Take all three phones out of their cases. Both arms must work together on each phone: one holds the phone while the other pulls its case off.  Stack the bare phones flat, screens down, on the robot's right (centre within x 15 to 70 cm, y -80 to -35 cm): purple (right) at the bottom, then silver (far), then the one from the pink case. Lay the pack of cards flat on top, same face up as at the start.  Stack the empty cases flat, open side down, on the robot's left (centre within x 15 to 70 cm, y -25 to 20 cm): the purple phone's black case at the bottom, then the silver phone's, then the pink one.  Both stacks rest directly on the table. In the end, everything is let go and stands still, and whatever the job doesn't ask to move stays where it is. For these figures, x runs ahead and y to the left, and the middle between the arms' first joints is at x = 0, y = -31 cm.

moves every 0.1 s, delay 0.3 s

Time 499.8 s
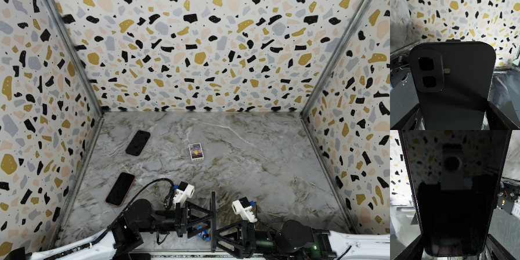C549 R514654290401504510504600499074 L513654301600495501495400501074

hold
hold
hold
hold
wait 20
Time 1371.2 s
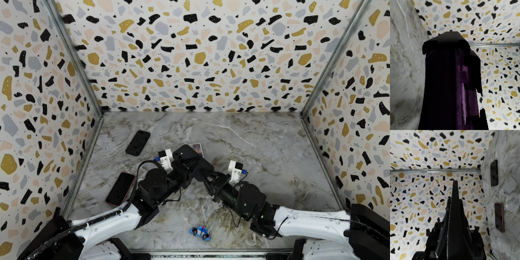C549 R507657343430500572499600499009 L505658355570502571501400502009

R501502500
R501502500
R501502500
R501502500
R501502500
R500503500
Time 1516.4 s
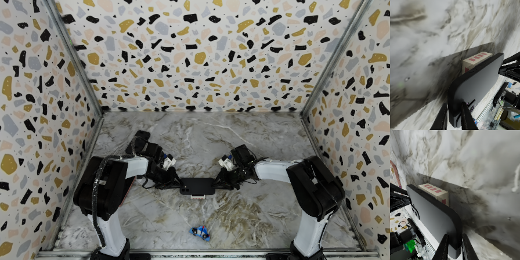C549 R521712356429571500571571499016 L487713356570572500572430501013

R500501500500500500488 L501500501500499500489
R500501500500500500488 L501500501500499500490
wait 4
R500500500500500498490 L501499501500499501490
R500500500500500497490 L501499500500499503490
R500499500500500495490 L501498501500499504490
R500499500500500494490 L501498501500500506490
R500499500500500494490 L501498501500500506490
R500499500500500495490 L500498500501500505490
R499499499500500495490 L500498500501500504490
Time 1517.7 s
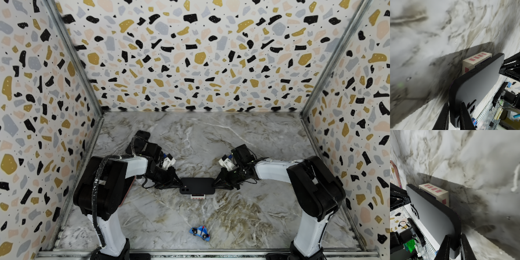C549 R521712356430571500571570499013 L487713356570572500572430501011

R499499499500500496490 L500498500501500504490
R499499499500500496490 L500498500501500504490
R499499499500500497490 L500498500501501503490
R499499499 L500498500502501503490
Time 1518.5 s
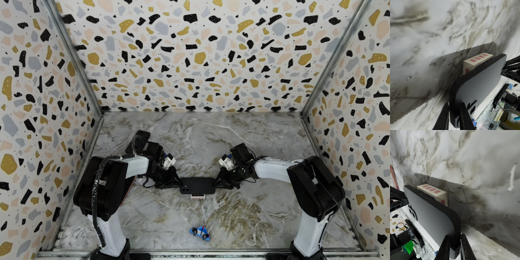C549 R521712357432573500573568498013 L487712356568574500574432503010

R499499499
R499499499
R499499499
R499499499
R499499499
R499499499
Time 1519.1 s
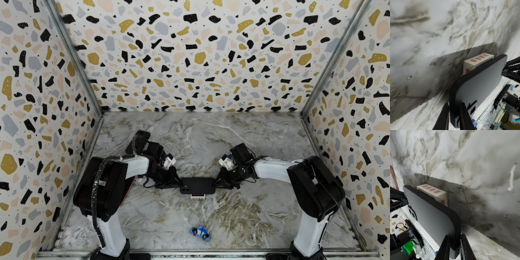C549 R521712357432574500574568498013 L487712356567574500574433503010

R499498499500499498490 L500498500501501502490
R499498499500499496490 L500498500501501503490
R499497499500499495490 L500497500500501504490
R499497499501500494490 L500497500500501504490
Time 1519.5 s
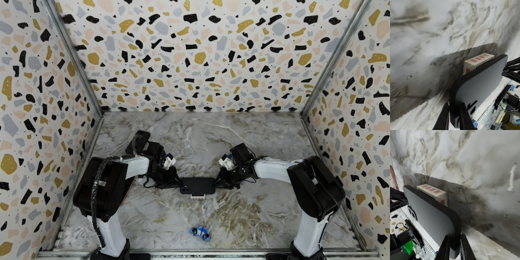C549 R521712357432574500574568498013 L487712356566575500575434503010

R500498499501500496490 L500497500
R500498499 L501497500
L503498500
L504498500
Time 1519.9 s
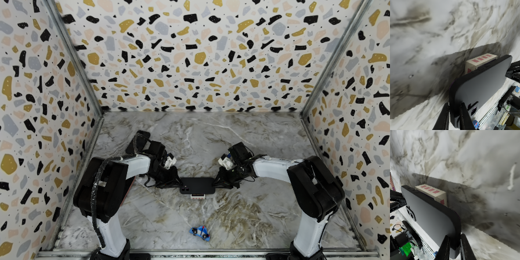C549 R521711357436577500577564499013 L486712356562579500579438502007

L504498500499500497500
L504498500
L504498500
L503498500
L504498500
L503498500
L503498500
L503498500
L503498500
R500498498 L503496500
R500496498 L503494500
R500496499 L503494500
R500496499 L503494500
R500497499 L503494501
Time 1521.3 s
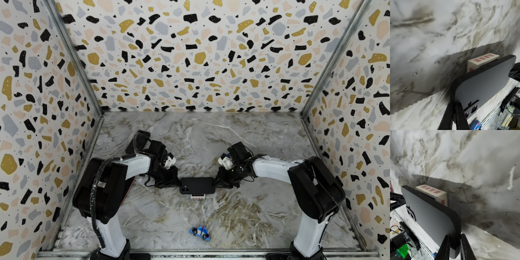C549 R521711357437578501578563500013 L486712356560580501580440501003

R499497499 L503495501
R499497500 L503495501
R500497500 L503495502
R500497501 L503495502
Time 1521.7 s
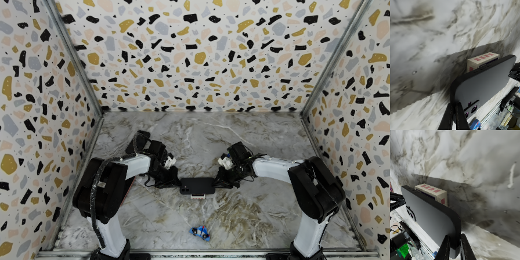C549 R521711356437578500578563499013 L486712356560580500580440502003

R499497501 L503495503
R499497501 L503496503
R499498502 L503496503
R499498502 L502496503
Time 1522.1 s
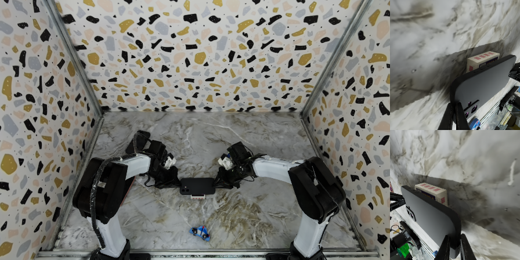C549 R521711356438578500578562498013 L486712355560580499580440502003

R499499502 L502496503
R499499502 L502497503
R499499502 L502497503
R499499502 L502497503
R499499502 L502497503
R499499501 L502497503
R499499501 L502497503
R499499501 L502497503
R499499501 L502497502
R499499501 L502497502
L502498502
L502498502
L502498501
L502498501
L502498501
L501498501
R498500500 L501498500
R498500500 L501498500
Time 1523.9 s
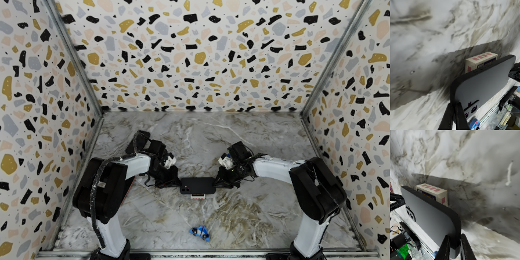C549 R522710356438579501578562499013 L486711356561579500579439502002

R498500500 L501498500
R498500499 L501498500
R498500499 L501498500
R498500499 L501498500
R498498499 L501496500
R498496499 L501494500
R498496499 L501494500
R498496499 L501495499
R497498498 L501496498
R497498498 L500496498
R497498498 L500496498
R497498498 L500496498
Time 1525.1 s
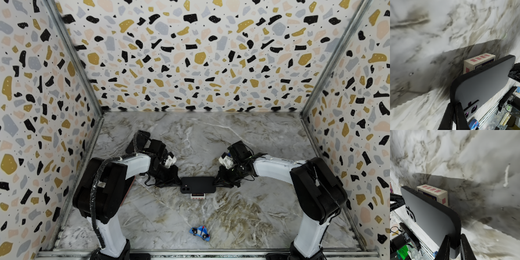C549 R522710357438579502579562499013 L487711356561579500579439502002

R497498498 L500496498
R497499498 L501497498
R497499497 L501498498
R497500497 L501499498
R498500497 L501499498
R498500497 L501499498
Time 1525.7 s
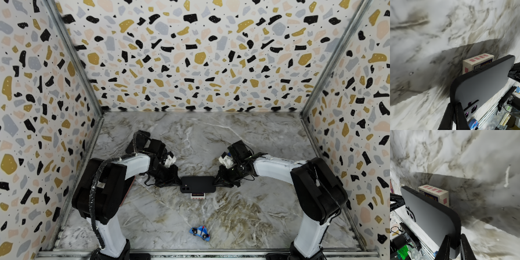C549 R522709357438579502579562499013 L486710357561579501579439502002

R497500497 L501499498
R497500497 L501499498
R498500497 L501499498
R498501497 L501499498
R497501497 L501500498
R497501497 L501500498
R498501497 L501500498
R498502497 L501501498
R497504497 L501503498
R498505497 L501504498
R498507497 L501506498
R498508497 L501507498
R497510497 L501509498
R498509497 L501509498
R498509497 L501509498
R498509497 L501509498
R498509497 L501508498
R497509497 L501508498
R497509497 L500508498
R497509497 L501508498
R497509497 L500509498
R497509497 L500509498
R497509497 L501509498
R498509497 L501508498
R497509497 L500509498
R497509496498498502490 L501508498
R497509496498498502505 L500508498
R497509496498499502500 L500509498
R497509496498499502500 L500509498
R497509496498498502500 L501508498
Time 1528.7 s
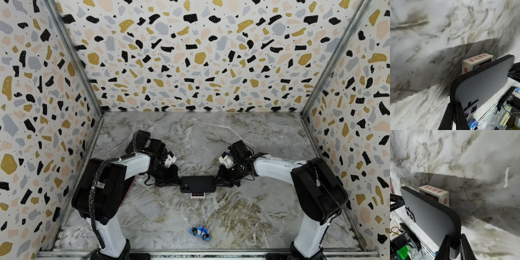C549 R522709357438579503579562499013 L487710357561579501579439502002

R497509496498498502500 L500508497
R497509496498498502500 L500508497
R497509496498498502500 L500508497
R497509496498498502500 L500509497
R497509496498498502500 L500508497
R497509496498498502500 L500508497
R497509496498498502500 L500509497
R497509496498498502500 L500508497
R497509496498498502500 L500508497
R497509496498498502500 L500509497
R497509496498498502500 L500509497
R497509496498498502500 L500509497
R497509496498498502500 L500509497
R497509496498498502500 L500509497
R497509496497498502509 L500509497
R497509495497498502500 L500509497
R497509495497498502500 L500509496
R495508495497498503500 L499509496
R493505495498497504500 L497511495
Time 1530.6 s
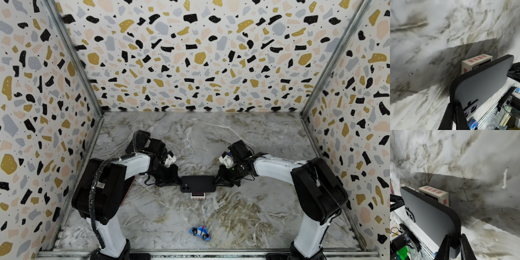C549 R522709358439579503579561499013 L487710357562579501579438501002

R494501497499498505500 L485521493496498510500
R498500499499499504500 L477526493496497515500
L477527493495496515500
L477526493495496515500
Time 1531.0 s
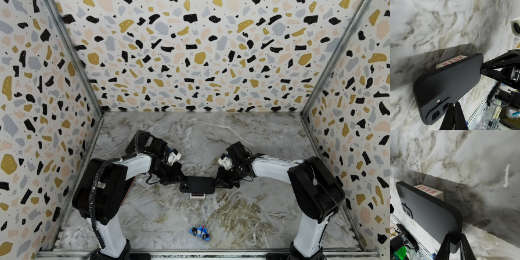C549 R522712356440580501580560499012 L493705358572569501569428496000

R502501501 L479525494496497515500
R502501500 L482521497498498513500
R502501500 L486516500500498511500
R502501500 L489510502502498508500
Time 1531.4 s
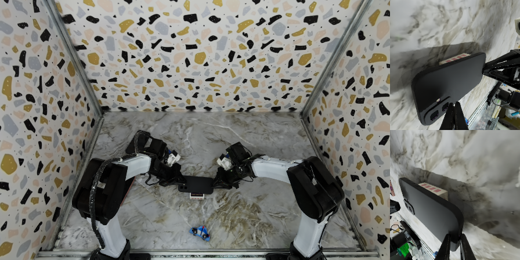C549 R520711356437578500578563499012 L491707356570571499571430499000

R502501500 L493506504502499506500
R502501501 L495504504502499505500
R502501501 L495504504502499505500
R502501501 L496503503501499504500
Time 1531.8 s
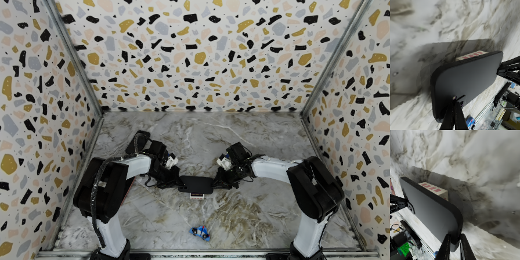C549 R520711356437577499577563499012 L489711355566576498576435501000

R503501501 L496503503501499504500
R503501501 L496503503501499503500
R502501501 L496503503501499503500
R502502501 L496502503501499503500
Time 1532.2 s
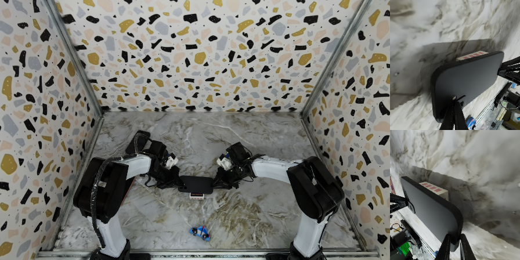C549 R520711356436577499577564500012 L489711355565576498576435501000

R503502501 L497502503501499503500
R503502501 L497502503501499503500
R502502501 L497502503501499503500
R502502501 L497502503
R502501501 L497502503
R502501501 L497502503
R502502501 L497502503
R502501500 L497499503
R502501500 L497496503
R502501500 L496493503
L497491502
L498491501
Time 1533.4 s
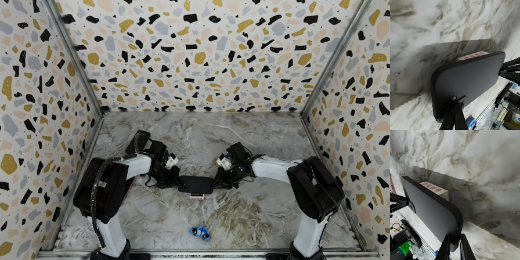C549 R520711356436577499577564500012 L489711355564577498577436501000

L500492500
L501492500
L502492500
L502492500
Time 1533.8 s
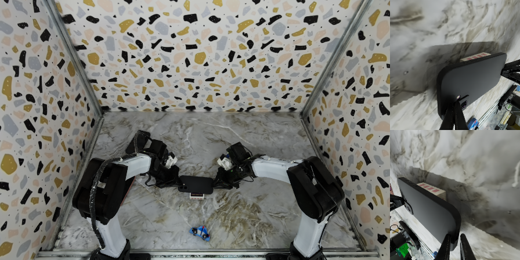C549 R521712356437578500578563499012 L487711356561579500579439500000

L503492500500500497500
L503492500500500497500
L503492500500500496500
L504493500500500496500
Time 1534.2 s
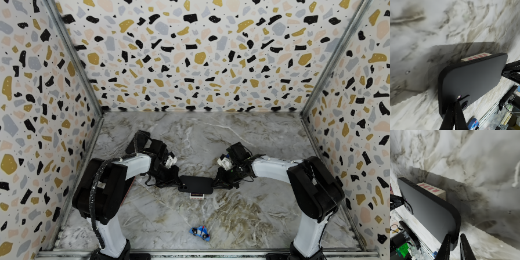C549 R521712356437578500578563499012 L487711356561580500580439501000

L505493500500500496500
L506493500500501496500
L506493500500501496500
L506494501501501496500
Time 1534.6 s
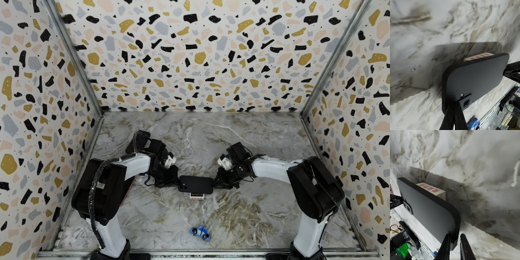C549 R521712356437578500578563499012 L486711356560580500580440502000

L506494502501501496500
L505495502501501497500
L504496502
L503498502
